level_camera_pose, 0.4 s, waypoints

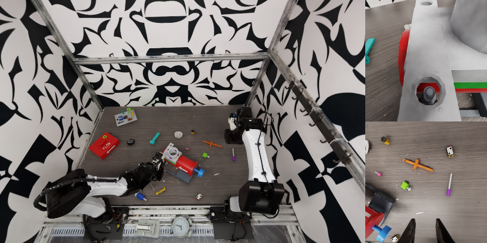R 226 704 436, -9 94 33, 100 9 1, 24. L -129 855 376, 44 53 73, 85 1 -52, 10. Camera 921, -2 78 62, 100 2 0
R557676359491594533600509501024 L468714344544553573585501448010

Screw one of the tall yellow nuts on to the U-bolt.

L468708344545551574586499449000
